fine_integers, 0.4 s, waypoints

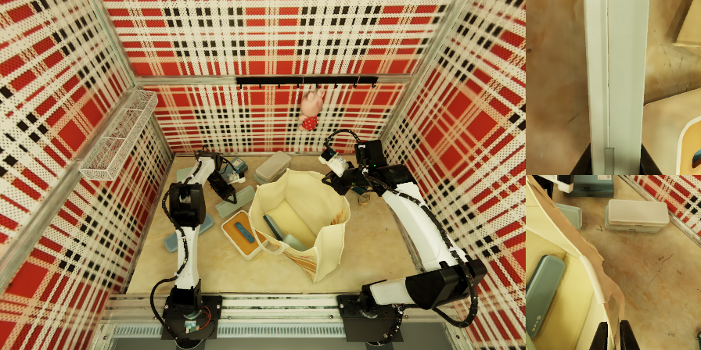R 346 -166 294, 50 48 -72, 74 -66 8, 9. L 410 197 64, -21 -44 -87, -71 -54 45, 26. Camera -118 57 886, 63 0 -77, 0 -100 -1
34604,-16574,29363,-24561,-11449,-10365,879,40977,19683,6375,23836,-11013,-104,2596

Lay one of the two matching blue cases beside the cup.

34575,-16565,29390,-24560,-11439,-10361,0,40371,19408,6417,23523,-10346,-502,0
